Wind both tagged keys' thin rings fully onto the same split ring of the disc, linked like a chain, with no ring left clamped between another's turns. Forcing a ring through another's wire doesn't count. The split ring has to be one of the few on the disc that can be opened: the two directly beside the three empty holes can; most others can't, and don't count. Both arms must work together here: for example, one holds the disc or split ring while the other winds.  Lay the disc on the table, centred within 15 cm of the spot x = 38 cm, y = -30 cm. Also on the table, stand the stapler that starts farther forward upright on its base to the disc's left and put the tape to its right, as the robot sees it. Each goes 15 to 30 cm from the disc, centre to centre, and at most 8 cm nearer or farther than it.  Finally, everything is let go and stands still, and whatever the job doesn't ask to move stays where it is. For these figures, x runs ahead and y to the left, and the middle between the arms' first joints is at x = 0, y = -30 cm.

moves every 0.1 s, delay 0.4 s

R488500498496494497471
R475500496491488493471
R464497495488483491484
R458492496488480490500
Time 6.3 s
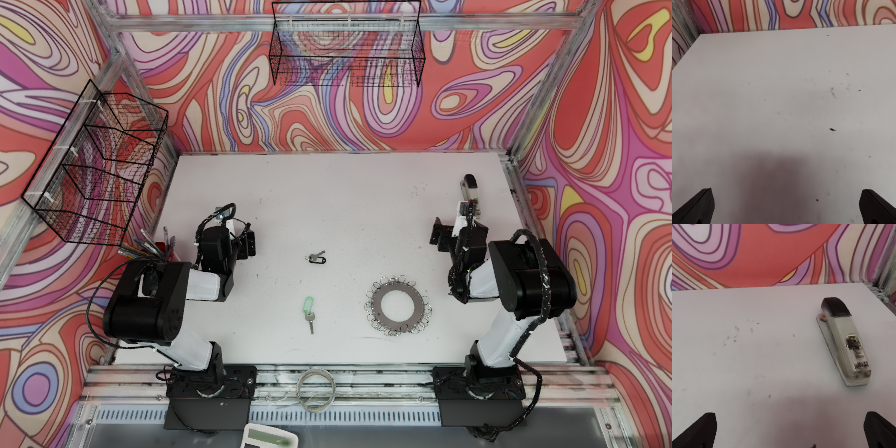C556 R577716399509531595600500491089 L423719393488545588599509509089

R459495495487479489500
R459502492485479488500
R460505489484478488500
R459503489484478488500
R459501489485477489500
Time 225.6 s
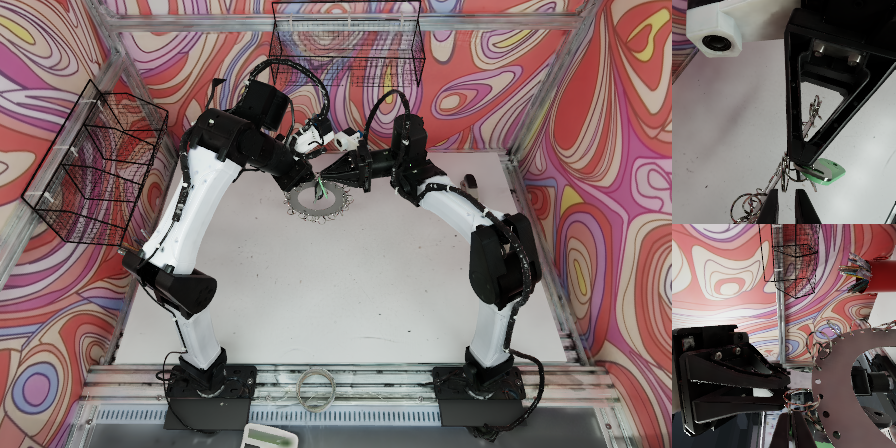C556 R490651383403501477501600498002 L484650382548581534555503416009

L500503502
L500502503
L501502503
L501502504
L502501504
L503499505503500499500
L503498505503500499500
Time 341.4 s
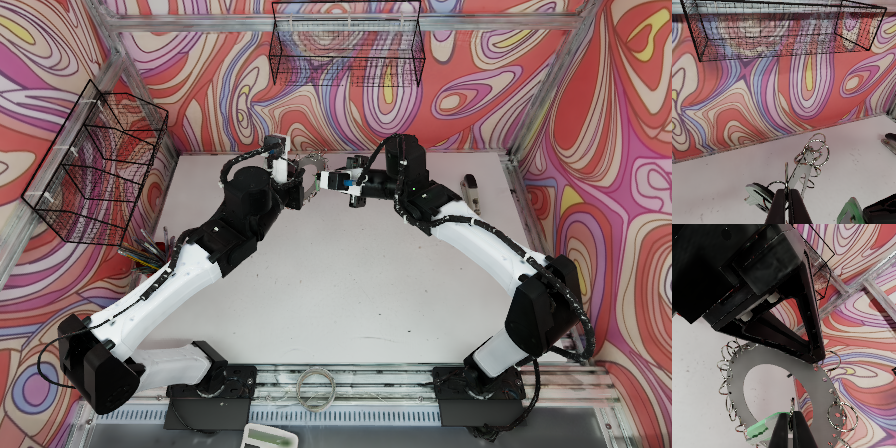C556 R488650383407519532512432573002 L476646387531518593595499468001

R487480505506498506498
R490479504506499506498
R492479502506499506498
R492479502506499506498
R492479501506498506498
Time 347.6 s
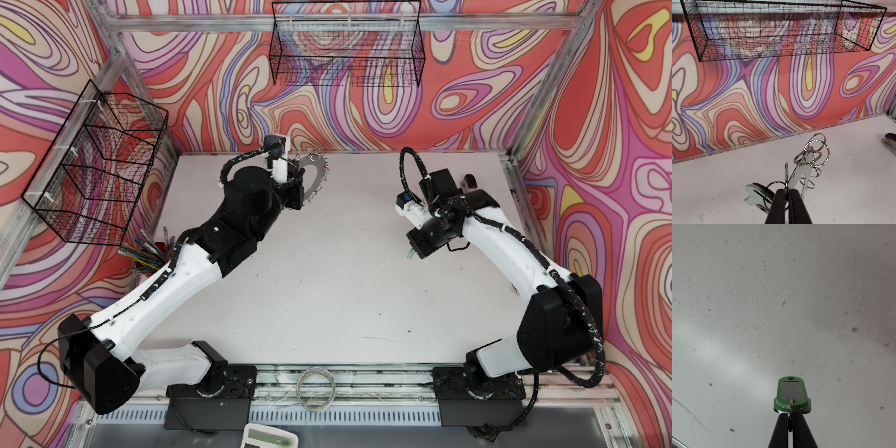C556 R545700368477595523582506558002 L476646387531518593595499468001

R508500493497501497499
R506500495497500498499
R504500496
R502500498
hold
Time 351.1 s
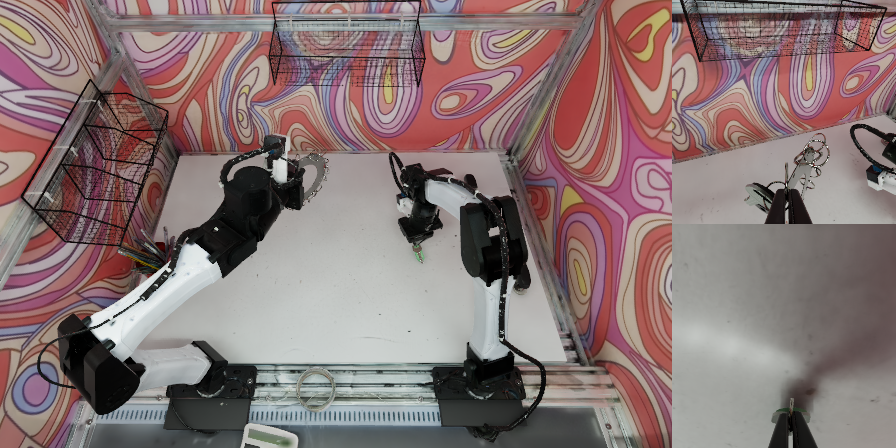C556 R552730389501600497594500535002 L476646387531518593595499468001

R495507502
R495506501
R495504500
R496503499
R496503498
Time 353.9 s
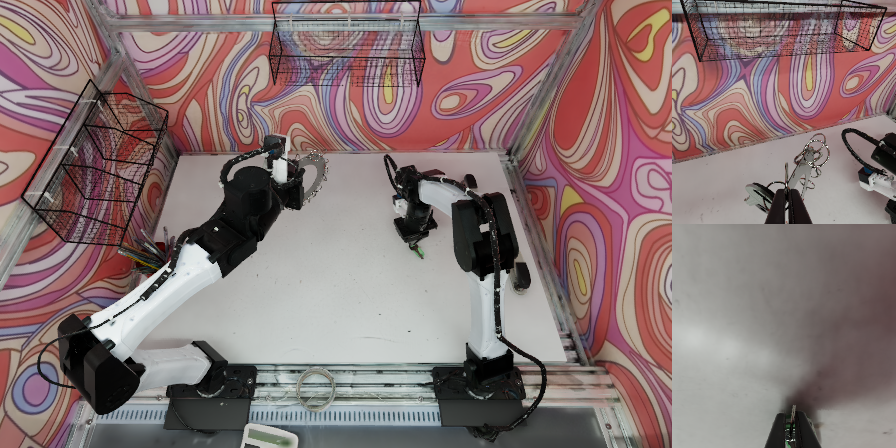C556 R550735392503600496594499534005 L476646387531518593595499468001

R501497500
R501497500
R500497500
R499496503
R499495505
R499495505
R498495506
R498495507
R498496507
R498496507
R498497506
R498498505
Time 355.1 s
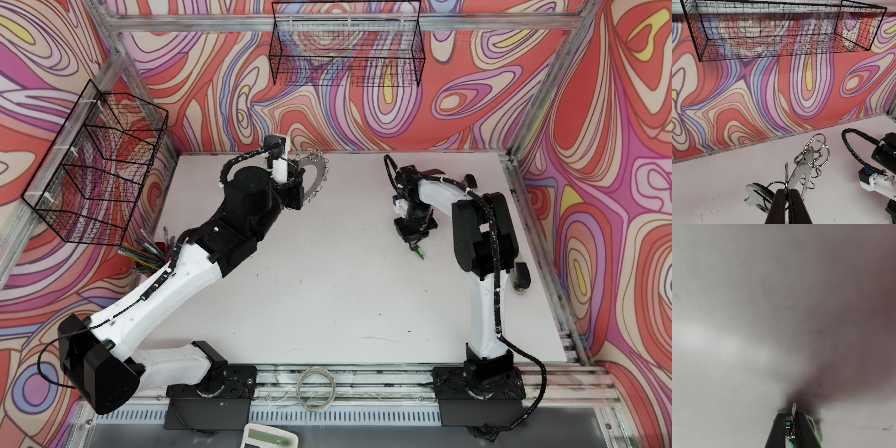C556 R550734391503600495594499534005 L476646387531518593595499468001

R499500503
hold
R500502500
R500502499
hold
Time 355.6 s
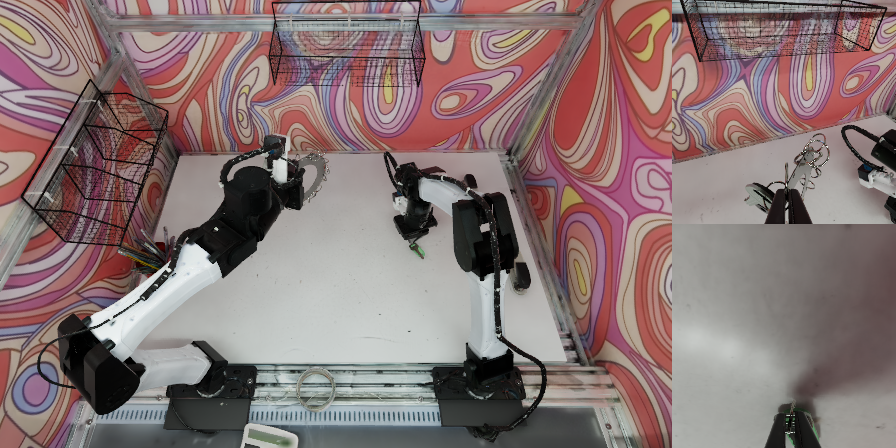C556 R550733393502600497594499534005 L476646387531518593595499468001

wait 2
R500501499502499494505
R501500499504499489505
R500500499506499484500
R501499500507500481500
R504500500505501485500
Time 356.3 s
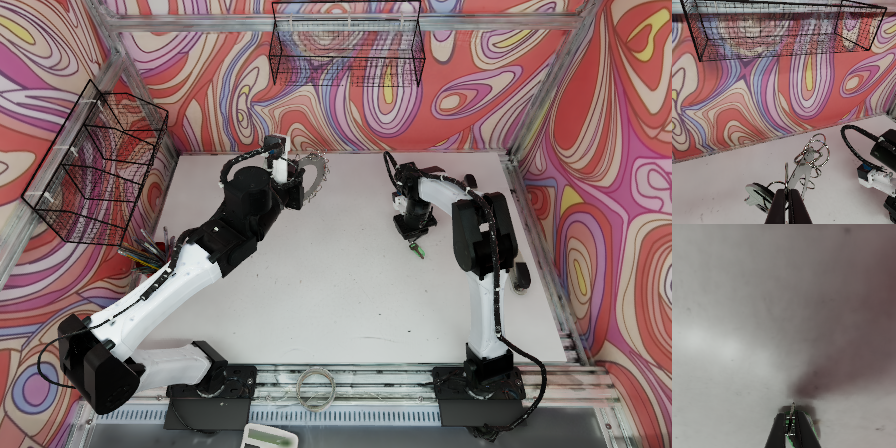C556 R550733393502600497594499534006 L476646387531518593595499468001

R507501501504502490500
R508500501502502494500
R506499501502502497500
R505500500
R504500500
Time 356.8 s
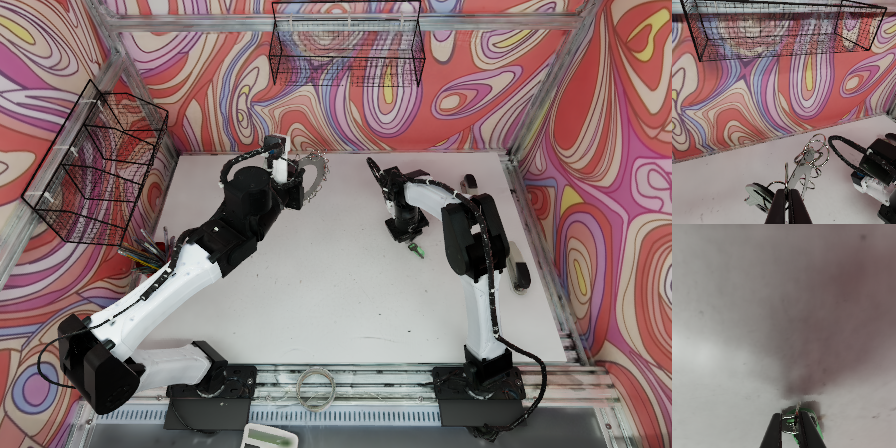C556 R548733393518598502591482537009 L476646387531518593595499468001

R503500500
R502500500
hold
hold
hold
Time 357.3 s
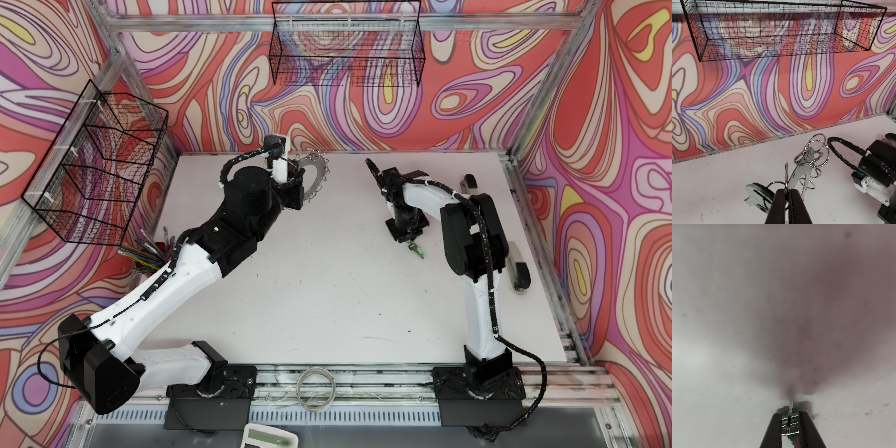C556 R549733393521598503591479535009 L476646387531518593595499468001

hold
hold
hold
hold
hold
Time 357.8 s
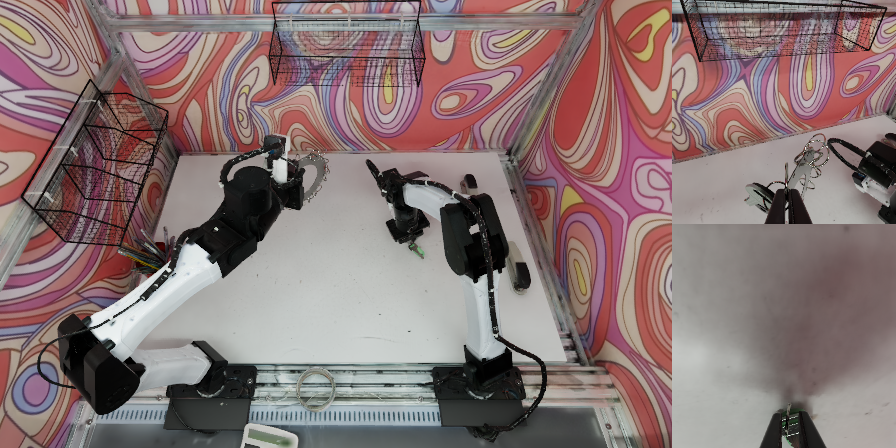C556 R549733393522598504591478535009 L476646387531518593595499468001

hold
R499497500500502500500
R498496500501505500500
R498496500501504500500
R499496500501503500500
R500496501
R500496501
R499496501
R499496501
R500496501
R499496501
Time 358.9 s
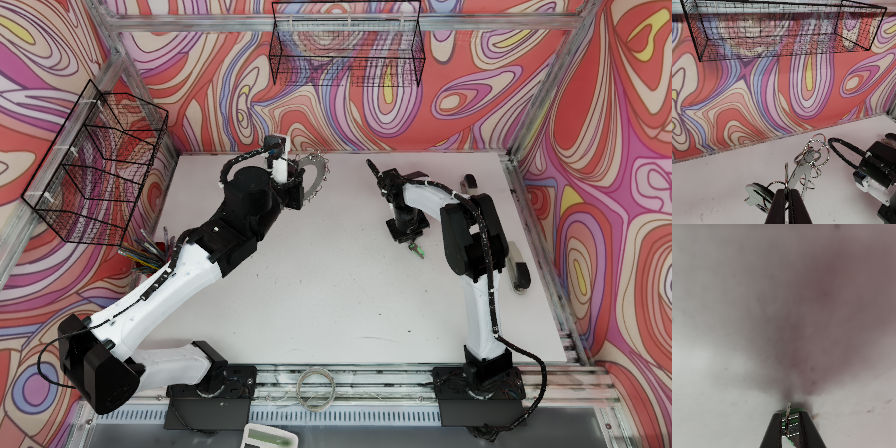C556 R549733393522598503593478531009 L476646387531518593595499468001

R499496502
R499497502
R499497502
R499498501
R499498501
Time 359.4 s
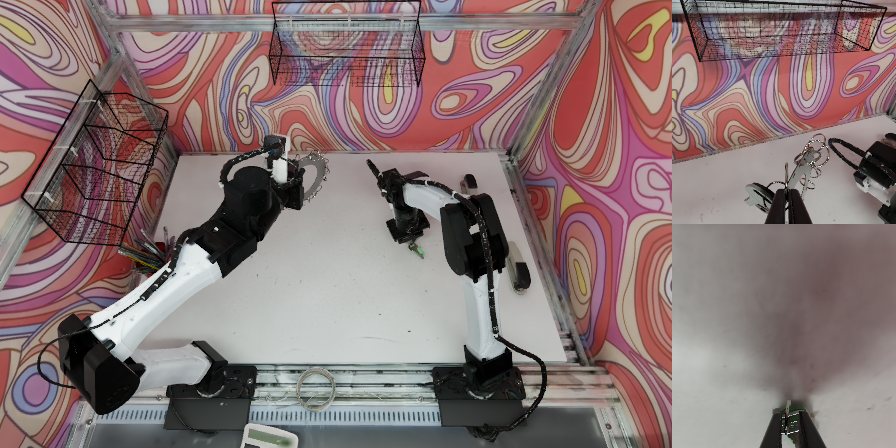C556 R549733392522597503593478531009 L476646387531518593595499468001

hold
hold
R499499500500500500490
R499499500500500500490
hold
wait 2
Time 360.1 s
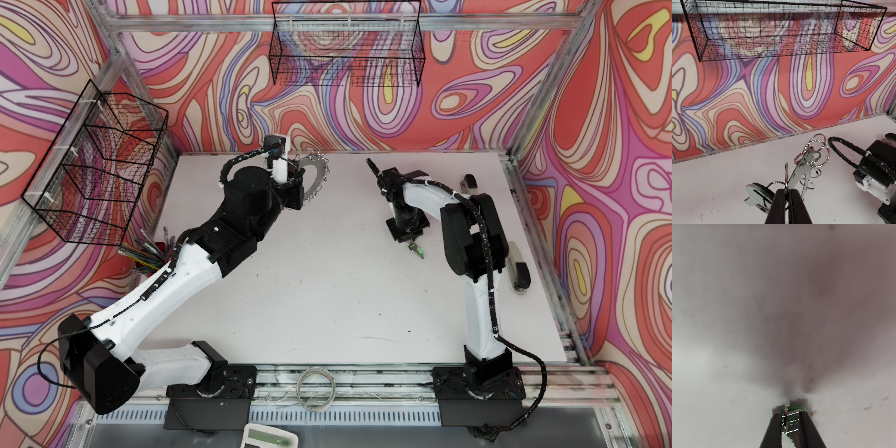C556 R549732393522597503593478530006 L476646387531518593595499468001

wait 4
R501486498
R502471495
R501459493501499502498
R500453491502498503498
R495453488503494506498
R489454486504490510498
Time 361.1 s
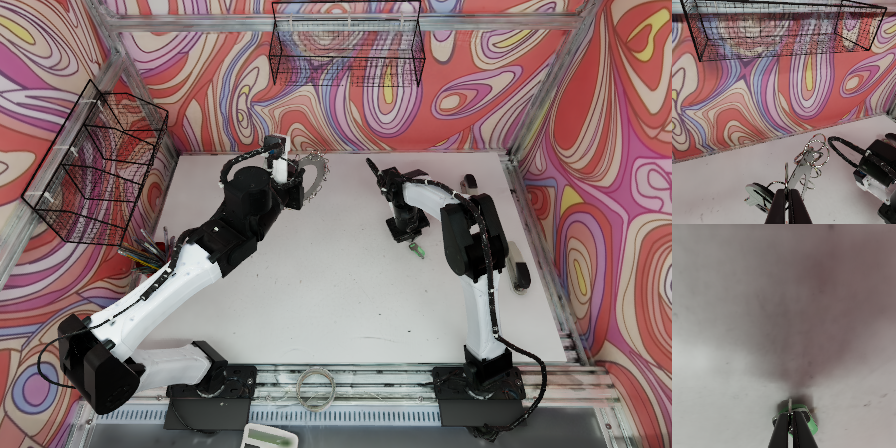C556 R549731393522597503593478530002 L476646387531518593595499468001

R481462487505486513498
R477469489506483516498
R475478489507481516498
R473483492508480517498
R471482496510479517498
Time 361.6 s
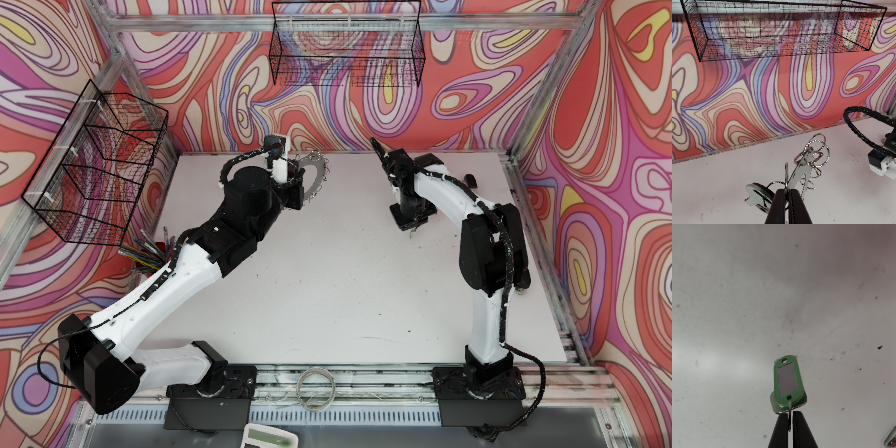C556 R548710391515598513593481532002 L476646387531518593595499468001

R469479499512479517498
R468478500514479517498
R467477501515478517498
R467477502516478516498
R467476503517478516498
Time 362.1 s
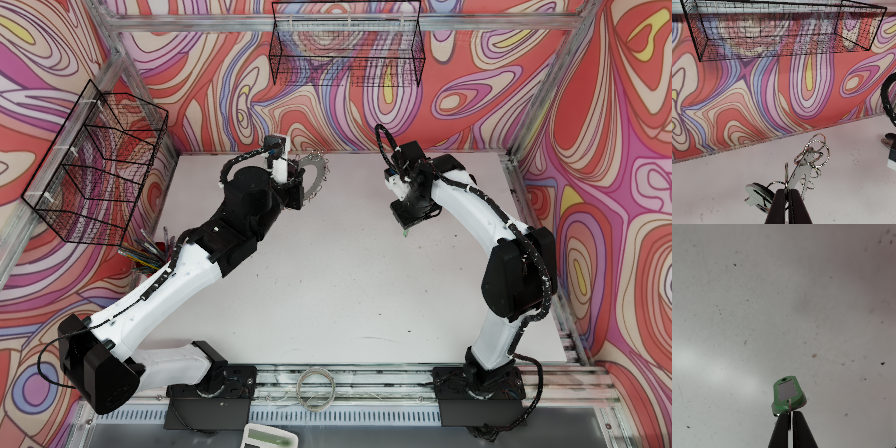C556 R541697386495597526587492549002 L476646387531518593595499468001

R467475503517478516498
R467474503518478515498
R467472503520477515498
R466472503521477515498
R467471503521477514498
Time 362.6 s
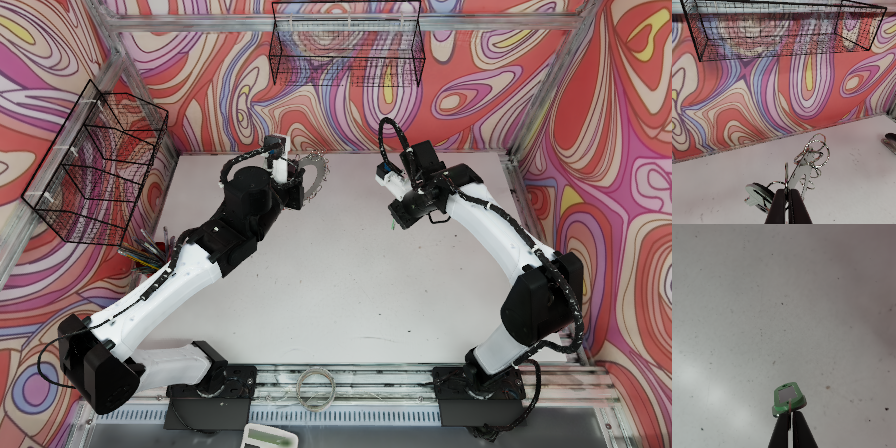C556 R533687384472588538575496566002 L476646387531518593595499468001

R467469503522477514498
R467469503523478513498
R467468502524478513498
R467467501524478513498
R468465501525478513498
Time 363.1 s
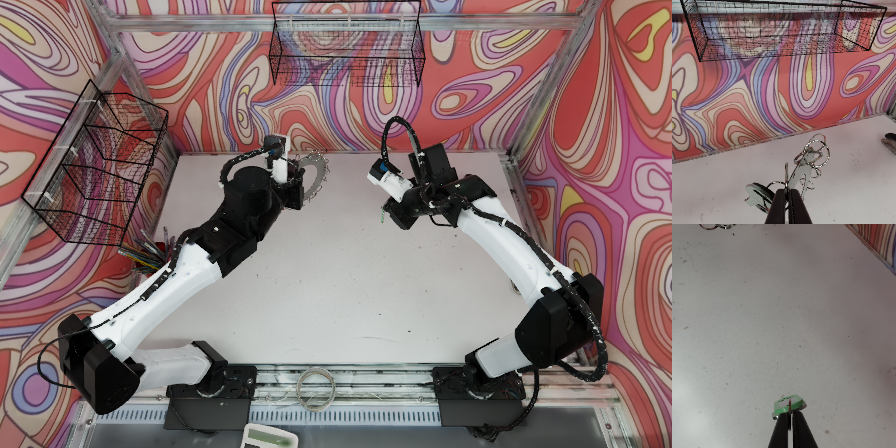C556 R525677383451575545559490580002 L476646387531518593595499468001

R469465501526478512498
R470464500527478512498
R470464499527479512498
R471464498527479512498
R471463497528480511498
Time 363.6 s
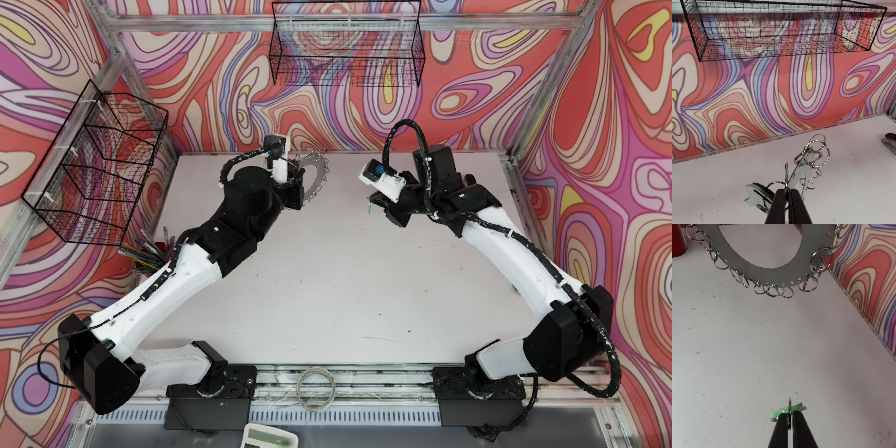C556 R517668382434557548543477587002 L476646387531518593595499468001

R472463496529480511498
R472463496529480511498
R472465496529480510498
R464468501528482509498
R458474506525484508498
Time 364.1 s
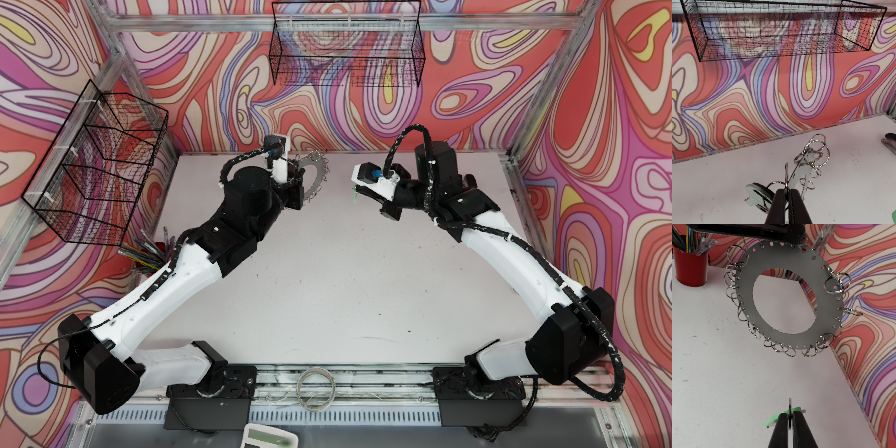C556 R508657381419538545528457586002 L476646387531518593595499468001

R464481509519488507498
R469482511516492506498
R473482511513494506498
R472483512512495506498
R479489511509496505498
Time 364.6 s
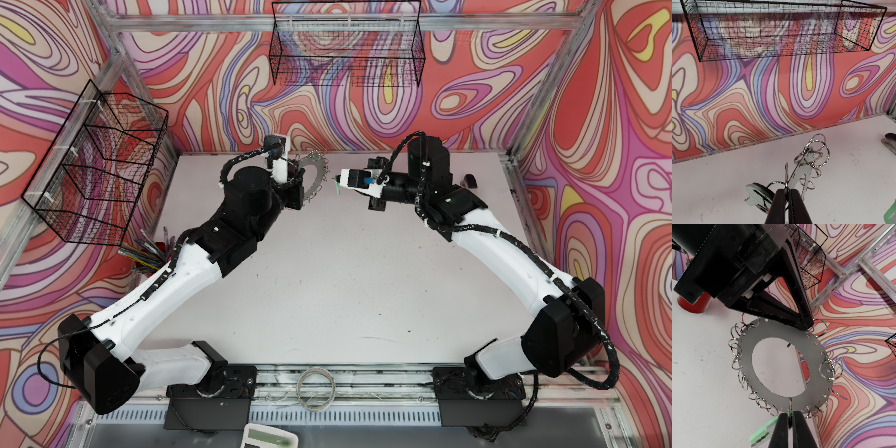C556 R497648380409522536516438577002 L476646387531518593595499468001

R483493512507498504498
R485493512507498503498
R484492512507499504498
R484494512507499504499
R485496511506499503499
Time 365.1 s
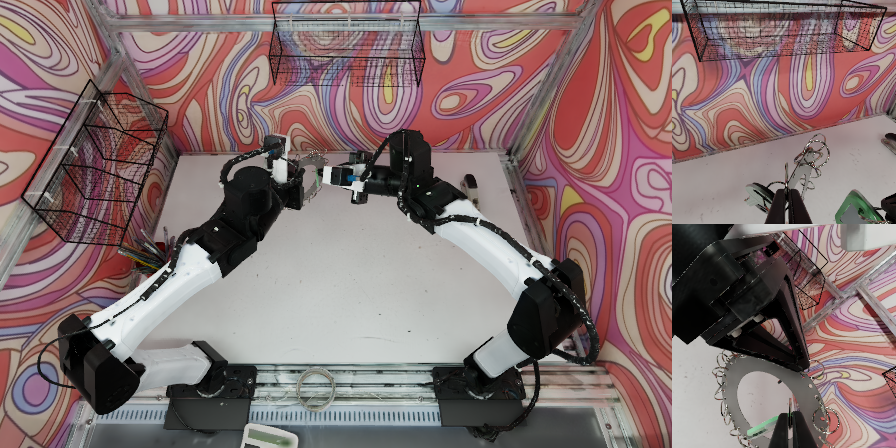C556 R489646382407517532513433573002 L476646387531518593595499468001

R485495512506499503499
R485494512506499503499
R488495510505499503498
R490497509505499503499
R492498508505499503499
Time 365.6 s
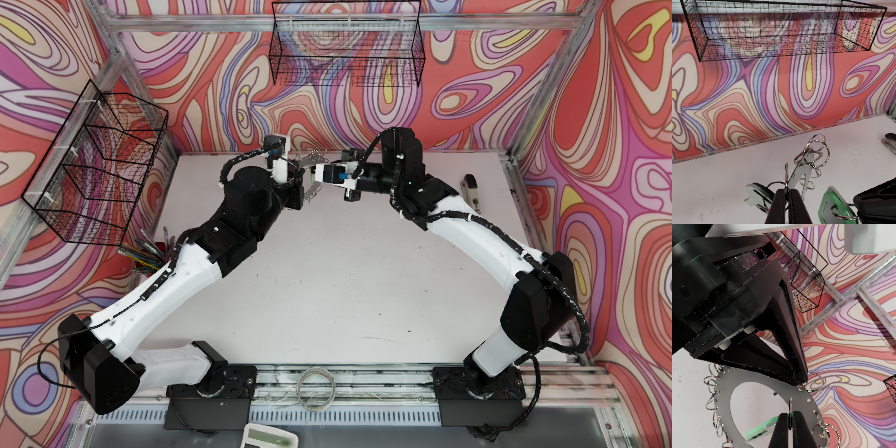C556 R485645383407516532513432572002 L476646387531518593595499468001

R493498508505499503499
R493498508505499503499
R493498508505499503499
R494497506504499503499
R496494503504499503499
R498491500504499503499
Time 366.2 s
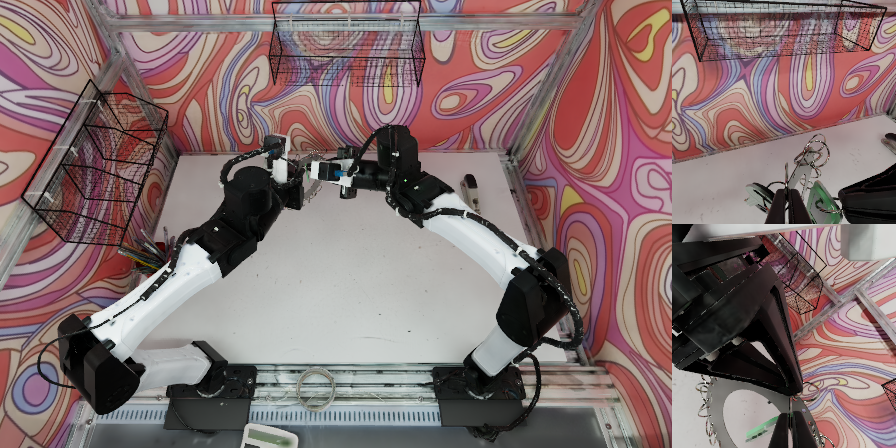C556 R483644384407516532513431571002 L476646387531518593595499468001

R499492499503499502499
R500496499
hold
hold
R500502499
